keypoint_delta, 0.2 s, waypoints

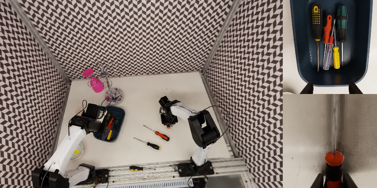R 156 976 396, 0 100 0, 100 0 8, 24. L -259 848 320, 8 96 27, 96 -1 -27, 48. Camera 993, -2 84 55, 100 3 0

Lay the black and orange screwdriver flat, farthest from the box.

R500500501526500503477500499 L500500500504500499496500501
